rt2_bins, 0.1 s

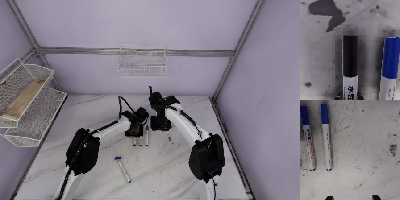R 385 -117 136, 12 6 -99, 0 -100 -6, 36. L 422 17 17, 24 1 -97, 0 -100 -1, 12. Camera -43 -49 823, 68 -3 -73, -1 -100 2

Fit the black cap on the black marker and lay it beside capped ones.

0 128 128 129 128 128 128 155 128 128 129 128 128 128 255
